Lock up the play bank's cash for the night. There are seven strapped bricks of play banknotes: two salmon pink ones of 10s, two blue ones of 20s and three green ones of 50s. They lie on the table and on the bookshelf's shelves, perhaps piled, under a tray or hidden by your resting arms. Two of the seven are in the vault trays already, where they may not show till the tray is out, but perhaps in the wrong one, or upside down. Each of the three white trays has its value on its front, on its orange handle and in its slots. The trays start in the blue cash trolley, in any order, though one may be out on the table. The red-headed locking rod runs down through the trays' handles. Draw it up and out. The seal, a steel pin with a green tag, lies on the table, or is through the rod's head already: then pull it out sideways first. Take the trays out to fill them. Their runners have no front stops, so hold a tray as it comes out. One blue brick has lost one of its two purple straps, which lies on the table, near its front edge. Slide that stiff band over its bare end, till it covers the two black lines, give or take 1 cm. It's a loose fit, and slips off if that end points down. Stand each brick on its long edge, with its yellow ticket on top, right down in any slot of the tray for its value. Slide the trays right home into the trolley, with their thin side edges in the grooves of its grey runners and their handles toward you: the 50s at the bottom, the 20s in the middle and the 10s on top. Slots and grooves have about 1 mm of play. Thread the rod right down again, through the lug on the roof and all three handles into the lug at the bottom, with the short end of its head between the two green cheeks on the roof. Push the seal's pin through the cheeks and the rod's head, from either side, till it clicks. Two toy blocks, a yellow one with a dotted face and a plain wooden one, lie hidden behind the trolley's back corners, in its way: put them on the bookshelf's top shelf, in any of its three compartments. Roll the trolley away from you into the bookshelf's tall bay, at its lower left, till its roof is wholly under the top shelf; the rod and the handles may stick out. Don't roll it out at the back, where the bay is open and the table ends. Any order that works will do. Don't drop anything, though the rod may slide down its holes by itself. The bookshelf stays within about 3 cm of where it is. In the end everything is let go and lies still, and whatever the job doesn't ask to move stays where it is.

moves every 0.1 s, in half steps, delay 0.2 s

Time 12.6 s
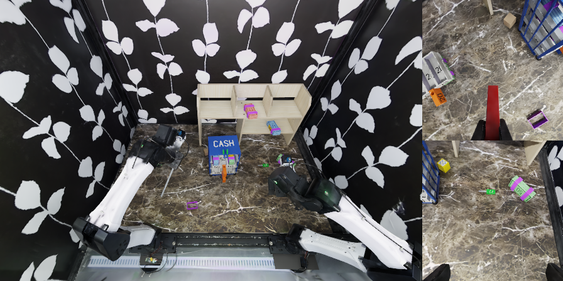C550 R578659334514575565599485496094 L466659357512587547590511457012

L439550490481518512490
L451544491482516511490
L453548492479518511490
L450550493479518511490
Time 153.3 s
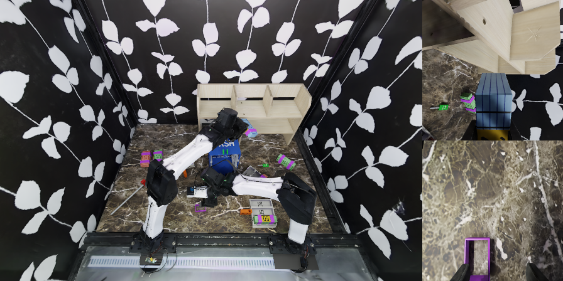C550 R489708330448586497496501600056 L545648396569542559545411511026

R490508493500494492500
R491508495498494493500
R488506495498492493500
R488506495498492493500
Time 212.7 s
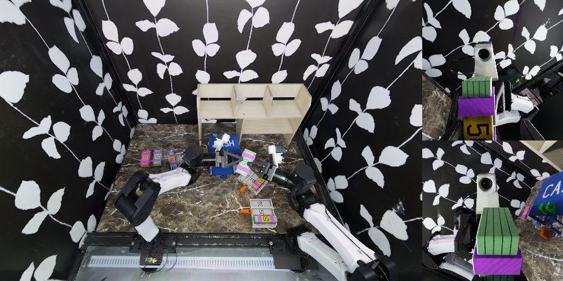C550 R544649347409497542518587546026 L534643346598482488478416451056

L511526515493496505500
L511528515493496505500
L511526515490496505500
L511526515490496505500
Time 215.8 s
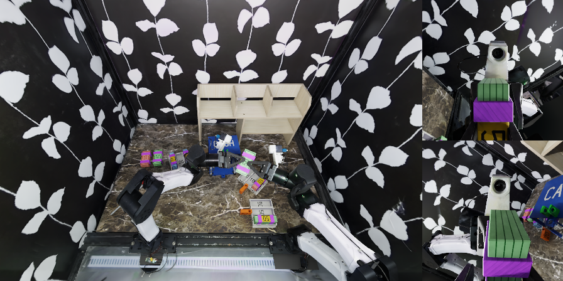C550 R544648347409496542518587547049 L536647348598484490481413454026

R537522456490486499500
R543520477486496498500
R550516502479508497500
R551494527478520494500
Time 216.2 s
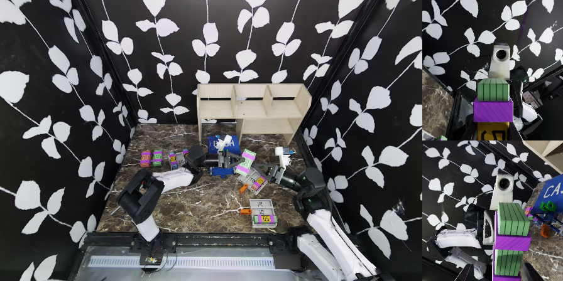C550 R549646343409495541517586549049 L536647348598484490481413454026

R540464539481524491500
R523456534490520491500
R524456536489522488500 L510524492506504511490
R529466542482526487500 L518552486512508522490
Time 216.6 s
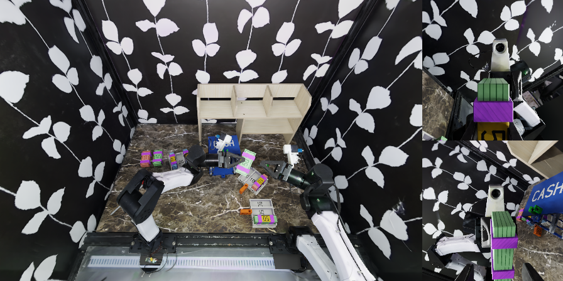C550 R556641344412500547522588542049 L536647348598483490480414453026

R529466542482526487500 L522566482516510528490
R527454533492524488500 L523564475517512529490
R524452524499520489500 L523556475520514529490
R524444521507520490500 L523546472521514527490
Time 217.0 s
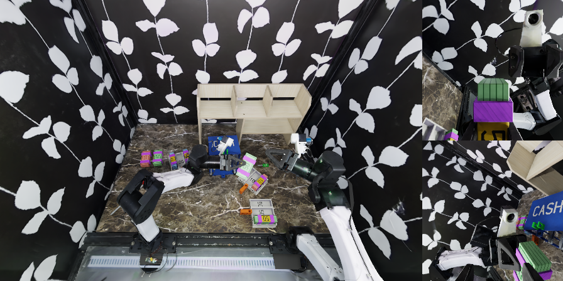C550 R559630348416505555530587538049 L538653346599492488487415449026

R519456520507516493500 L517530478519512520490
R518466519503512494500 L518536468524516524490
R515474519497510497500 L524542462528520531490
R514486518496508496500 L529546459534524536490
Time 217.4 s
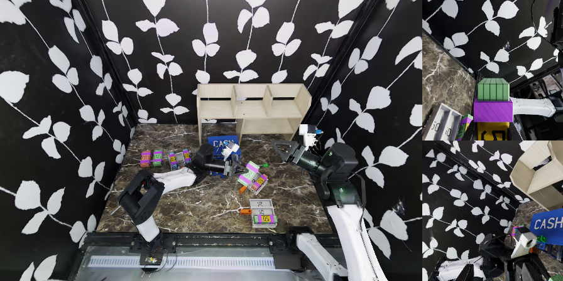C550 R561619349420505560536584541049 L541662343598506483495418443026

R511498515497506497500 L531552460537522539490
R509508514496506499500 L528568463536520543490
R508510512496504499500 L528586466535520548490
R508508512 L528598469532520551490
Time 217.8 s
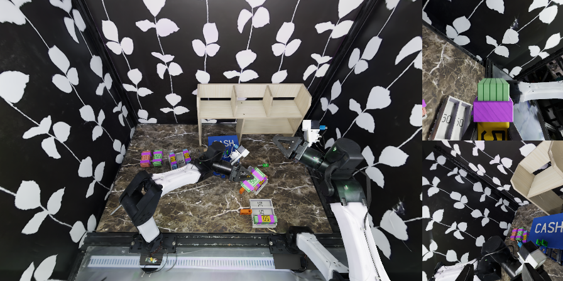C550 R562615349421505561537584540049 L547664337594523476499430428026

R508506512 L525598469532518551490
R505504510 L523592469532518551490
R503500506 L523584469532518548490
L524582470532518548490
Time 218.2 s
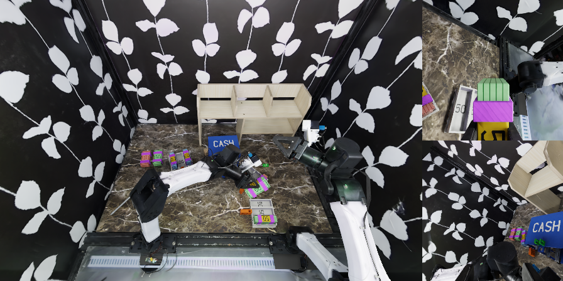C550 R563616351422507562538585538049 L554673331585546474504446416026

L521582471531518549490
L521584471531516549490
L518582471531516549490
L523572472528516541490
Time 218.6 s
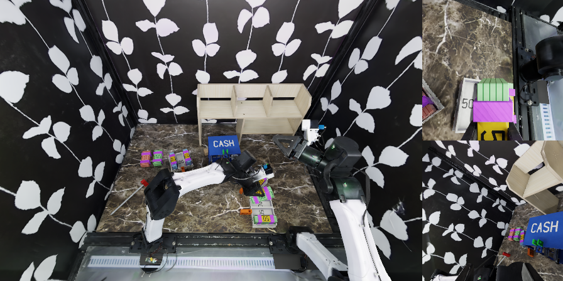C550 R563617352422508563538585537049 L561682326571566477504463407026

L523558478521514533490
L522546482517510523490
L509536490509506519490
L501538493504504514490
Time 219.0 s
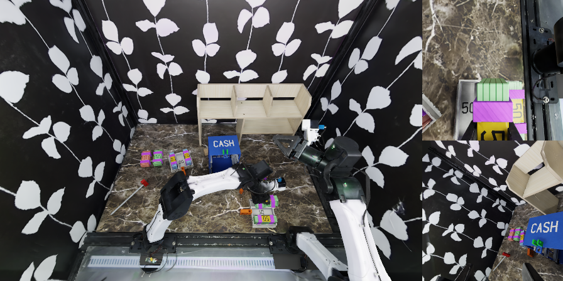C550 R563617352422508563538585537049 L568690321559579483500478402026

L495540493501502511490
L495542490499502510490
L497546489498502509490
L498546485496504507490
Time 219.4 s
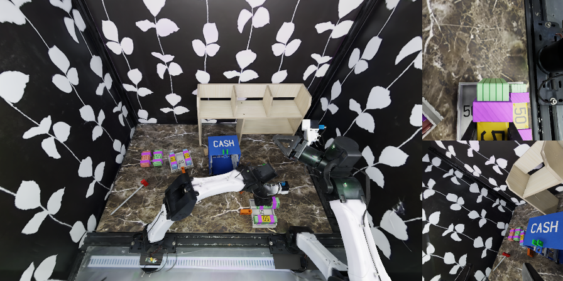C550 R563617352422508563538585537049 L569692320556582486500483401026

L499546486496504507490
L499546489496504507490
L499542489496502507490
L497540489496502507490
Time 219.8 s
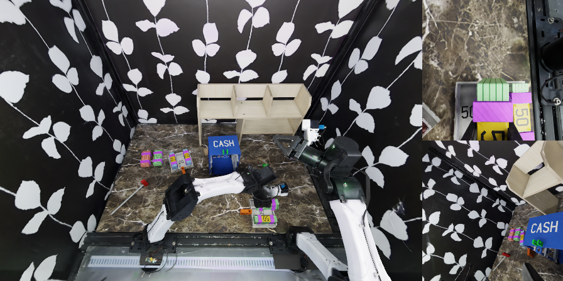C550 R563617352422508563538585537049 L569694319556582486499484401026

L497536489495502509490
L495532490495502509490
L497530492496502507490
L497528492496502507490
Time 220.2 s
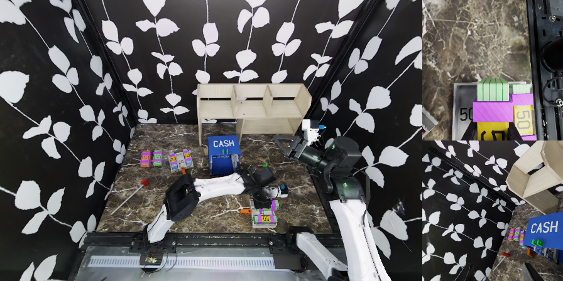C550 R563617352422508563538585537049 L570696319556582486498484401026

L497526492496502507490
L495518493496502504490
L496506496
L496500496
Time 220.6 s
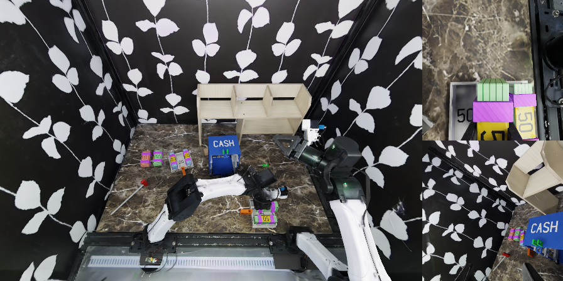C550 R563617352422508563538585537049 L570699318554583485498483401026

L496498496
L497498497
L497498497
L497498497
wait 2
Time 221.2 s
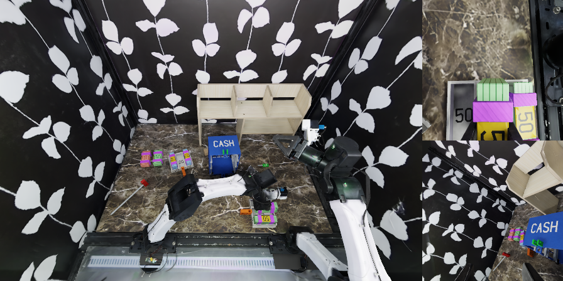C550 R563617352422508563538585537049 L569700318553583484498483402026

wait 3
L499504499500500503490
L498512496
L498518496499500504490
L501524499497500506490
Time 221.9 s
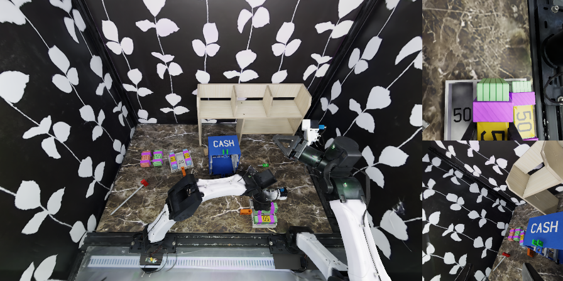C550 R563617352422508563538585537049 L569700318553583483498482402026

L502522504
L503522508499498504490
L502518513
L504512514501496501490
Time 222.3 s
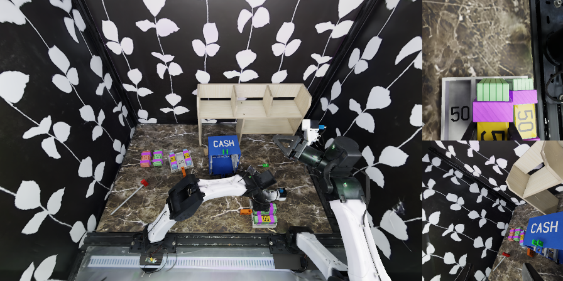C550 R563617352422508563538585537049 L568702317551584483498481402026

L501512511500496503490
L495516512
L495516512
L495516512
L501510511
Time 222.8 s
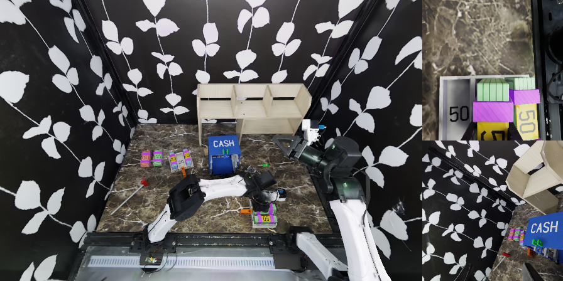C550 R563616352422508563538585537049 L568704317550585482498481402026

L501510511
L501510511
L500510508
L500508506
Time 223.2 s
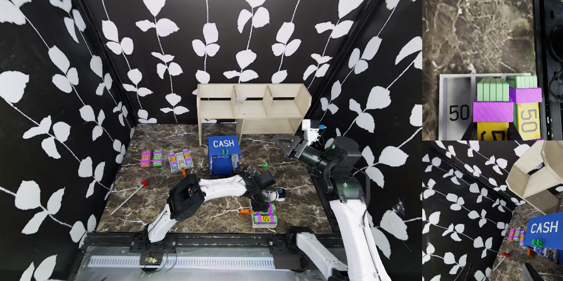C550 R563616352422508563538585537049 L568704317550585482499480402026

L500506503
hold
hold
hold
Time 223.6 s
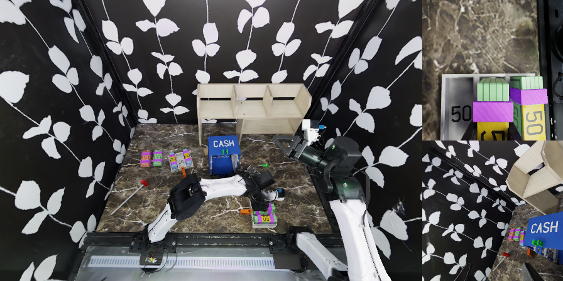C550 R563616352422507563538585537049 L568705318550585482499480402026

L500500506504500498490
L501500511507500498490
L499504513511498499490
L497506516516494503490
L498508511520496505490
L497508506523496507490
L494514503526496513490
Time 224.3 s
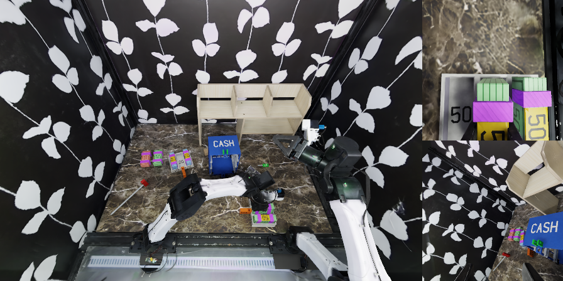C550 R563616352422507563538585537049 L568706319549586485500483402026

L492516500523496516490
L490514499518498516490
L496512499512498514490
L503504494508500510490
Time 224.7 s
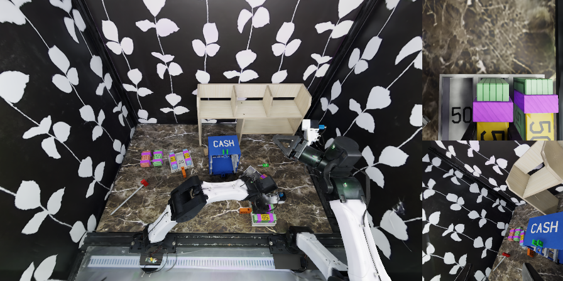C550 R563616352422507563538585537049 L568708319546588494502492400026

L507502490506502508490
L509502490505502507490
L505502494504502504490
L505500494
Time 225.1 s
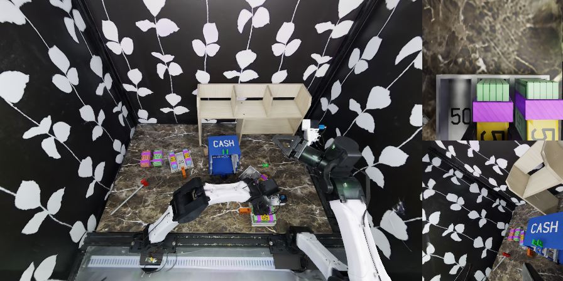C550 R563616352422507563538585537049 L568710318542591498502497400026

L503500494
L503502494
L503502494
L504502493
L503500494
L503502494
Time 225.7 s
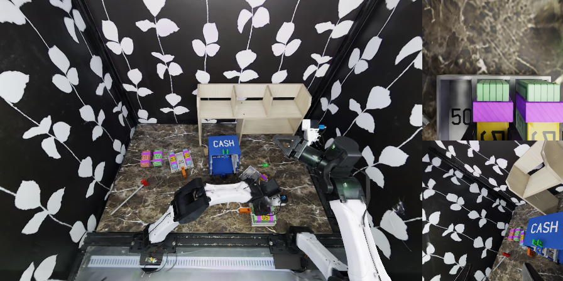C550 R563616352422507563538585537049 L569710318541591500502498400026

L503502497
hold
hold
hold
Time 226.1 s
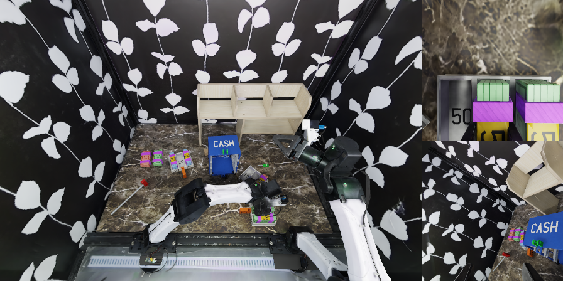C550 R563616352422507563538585537049 L569710318541591500502499400026

hold
hold
L500502497499500501514
L500502497499500501508
L500500497499500501505
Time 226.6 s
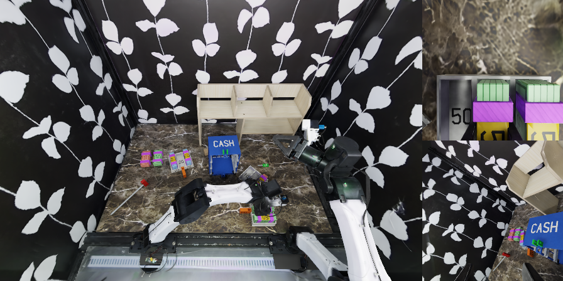C550 R563616352422507563538585537049 L569710318541591500502499400026

L496494499
L496494502
L496494502
L496494502
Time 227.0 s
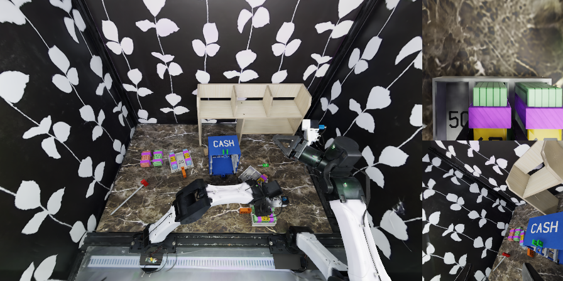C550 R563616352422507563538585537049 L569711318540591500502499400033

L497494500
L497494500
L490466502
L483438501
L465426517505484491500
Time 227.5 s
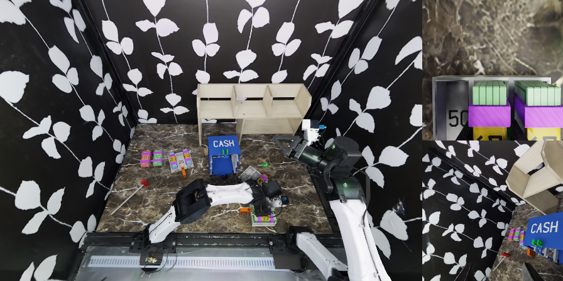C550 R563616352422507563538585537049 L569711318540592500502499400033

L454418534510470482500
L436428544512462478531
L431446556513456480530
L429468560515456481516
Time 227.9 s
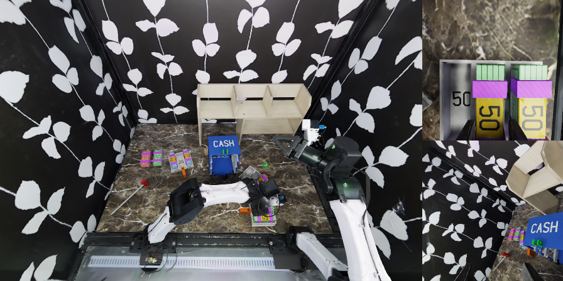C550 R563616352422507563538585537049 L564706317538592501505499400033

L431478556513458482500
L430476553513460482500
L432470552513462482500
L454468545513470482500
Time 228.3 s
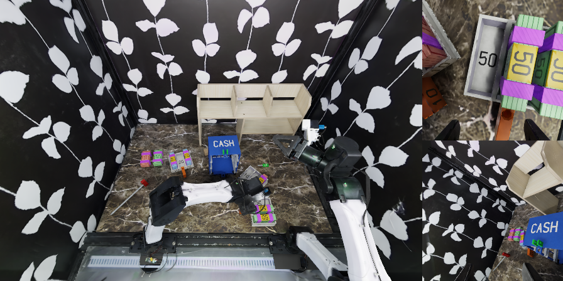C550 R563616352422507563538585537049 L548704323540591512525502403063

L451472545515470484500
L446476545513470485500
L425482548512466487500
L444478544512472487500
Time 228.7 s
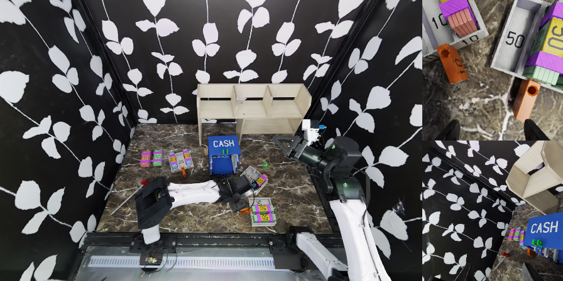C550 R563616352422507563538585537049 L538703327540590520538503408063

L444476544515472487500
L443478545515472487500
L425482548514470488500
L443480543514476488500
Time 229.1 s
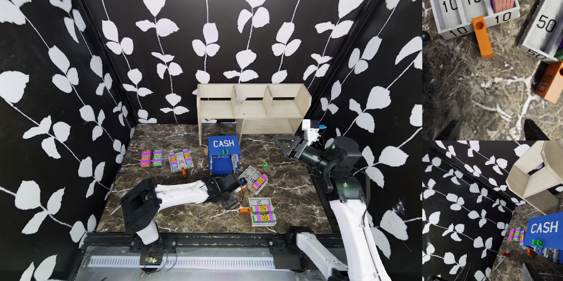C550 R563616352422507563538585537049 L527703331538588527550505413063

L446480542514476488500
L441482544514474488500
L423486549514470488500
L444484541512476489500
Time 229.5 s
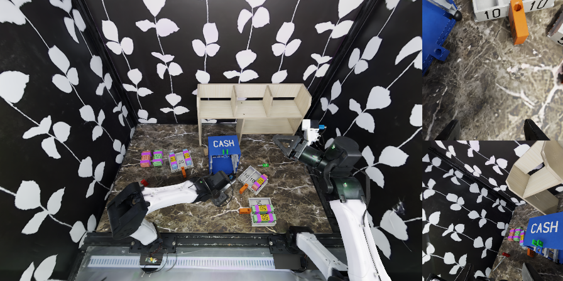C550 R563616352422507563538585537049 L516703336536587533559506420063

L447482541515476489500
L444484544515476489500
L422486551515470489500
L441484541515476492500
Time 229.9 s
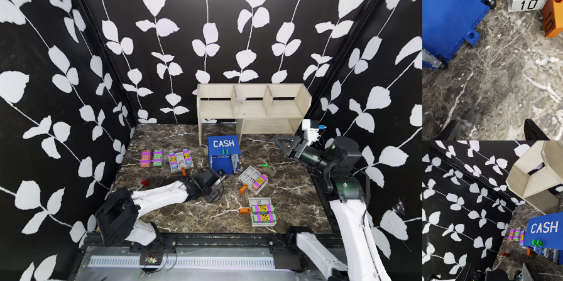C550 R563616352422507563538585537049 L506703341534586539568506427063

L446482542517478491500
L441484544517478491500
L422488551517472491500
L419484551517472491500
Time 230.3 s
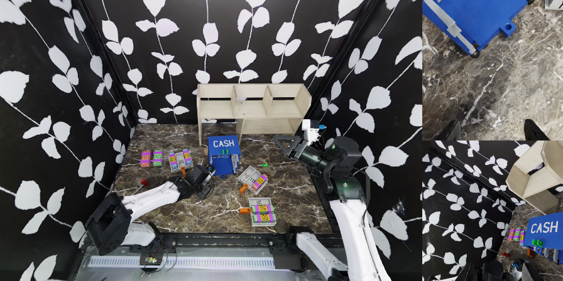C550 R563616352422507563538585537049 L496702346530584545577506437063

L425482551517474491500
L425482551517476491500
L451484536515486492500
L451486536515486492500
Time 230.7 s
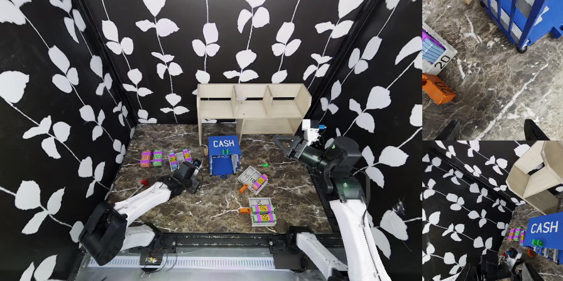C550 R563616352422507563538585537049 L481702353523582552587506452063

L447484538518484492500
L429484549519478491500
L447482538518484492500
L450480541519484493500
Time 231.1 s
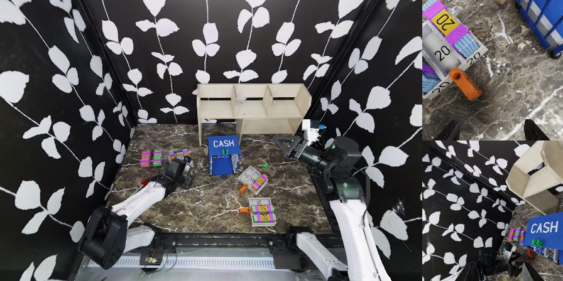C550 R563616352422507563538585537049 L471702358519580557592505462063

L446480542519482493500
L426482549519476493500
L443484540517482496500
L444488541517484496500
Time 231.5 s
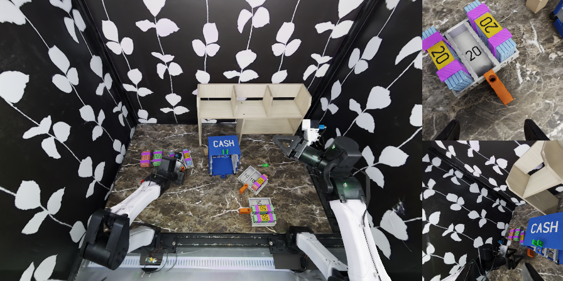C550 R563616352422507563538585537049 L461701363514577562597503474063

L441488544517482496500
L425486551517476496500
L441484544518482498500
L443480551521482498500
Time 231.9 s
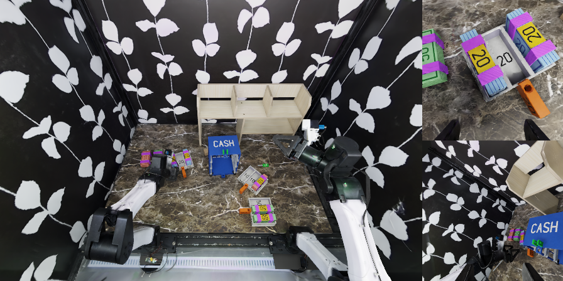C550 R563616352422507563538585537049 L450702368507576565599502487063

L438474563525482499500
L427476569525478499500
L438472563525480499500
L452480553521486500500
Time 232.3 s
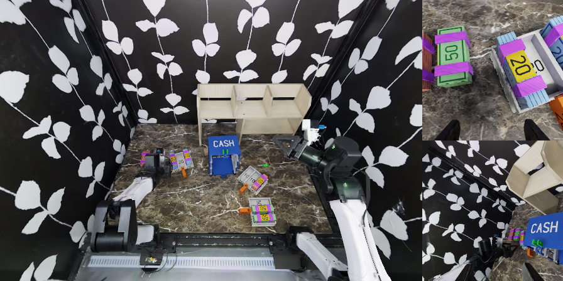C550 R563616352422507563538585537049 L440704373501575567600501498063

L464490546517490499500
L467498540514490499500
L469500534511490499500
L473492533513492501500
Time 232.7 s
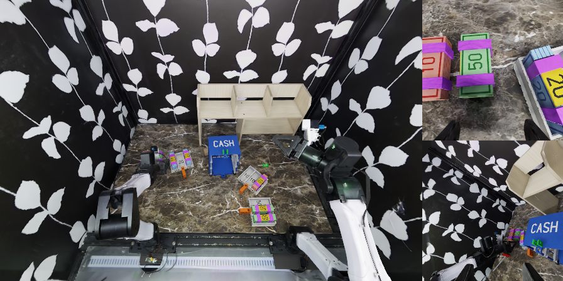C550 R563616352422507563538585537049 L433707378496574568600500506063

L476486532513492501500
L479486529513494501500
L480486528513494501500
L480490525513494501500
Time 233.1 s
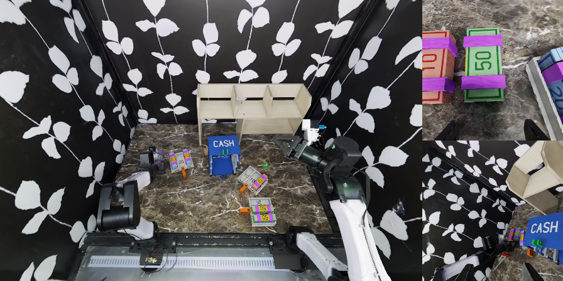C550 R563616352422507563538585537049 L431710379494575566600500509063

L480490525513494501500
L480486525513494501500
L484482523513494501500
L487476523514496502500
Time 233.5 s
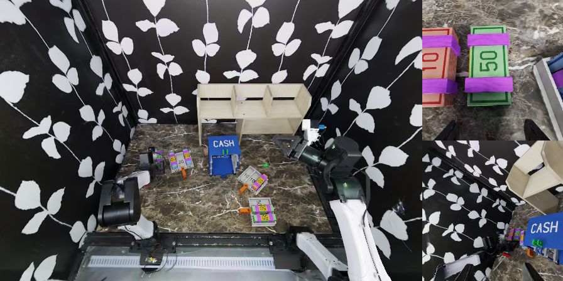C550 R563616352422507563538585537049 L429712380493575566599500510063

L490476523514496502500
L490478520513496501500
L490478520513496501500
L491480516511496502500
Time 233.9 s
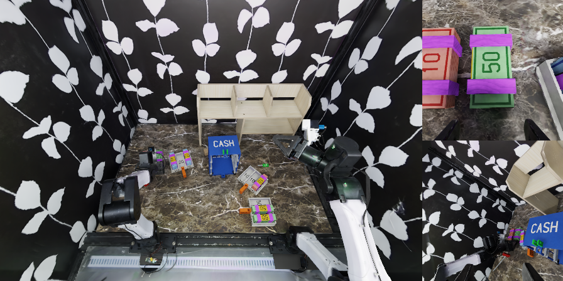C550 R563616352422507563538585537049 L428712381493575566599500511063

L495486512507498501500
L495492506
L496496502
hold
